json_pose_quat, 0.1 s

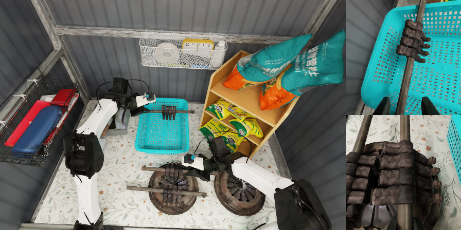R 249 -49 100, -3 76 -65, 100 1 -4, 16. L 540 171 184, 45 -59 -67, -89 -28 -35, 35. Camera -47 17 871, 62 2 -78, 6 -100 2
{"right": {"position": [0.249, -0.049, 0.100], "rotation": [0.308, -0.645, -0.641, -0.280], "gripper": 0.016}, "left": {"position": [0.540, 0.171, 0.184], "rotation": [0.084, 0.695, -0.594, 0.397], "gripper": 0.035}}

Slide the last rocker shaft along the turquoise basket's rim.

{"right": {"position": [0.243, -0.051, 0.092], "rotation": [0.285, -0.655, -0.640, -0.281], "gripper": 0.000}, "left": {"position": [0.540, 0.150, 0.178], "rotation": [0.110, 0.641, -0.642, 0.406], "gripper": 0.036}}
